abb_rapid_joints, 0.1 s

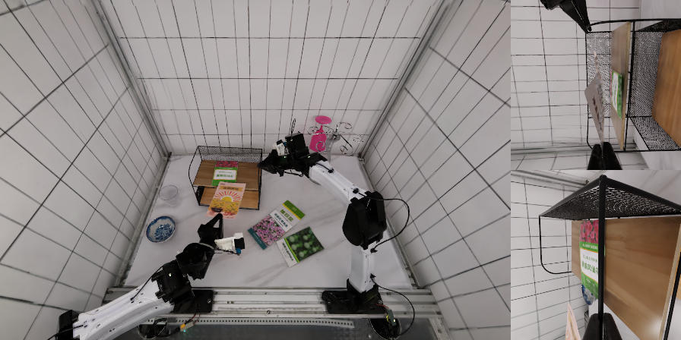R joints 26 116 105 -26 -38 56, 452 29 244, 29 82 -49, -2 -51 -86, 5. L joints -57 23 13 4 -43 85, 220 175 232, 97 -24 -6, -7 -1 -100, 2. Camera -124 47 889, 65 0 -76, 0 -100 0
T_ROB_R: MoveAbsJ [25.9,116.0,104.9,-26.5,-37.9,55.9], vmax, fine, tool0;
T_ROB_R: g_MoveTo 5.3;
T_ROB_L: MoveAbsJ [-56.8,23.2,13.3,4.2,-42.7,84.8], vmax, fine, tool0;
T_ROB_L: g_MoveTo 1.6;

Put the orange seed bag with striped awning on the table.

T_ROB_R: g_MoveTo 0.0;
T_ROB_L: MoveAbsJ [-69.0,26.4,7.0,4.9,-58.0,78.4], vmax, fine, tool0;
T_ROB_L: g_MoveTo 0.0;
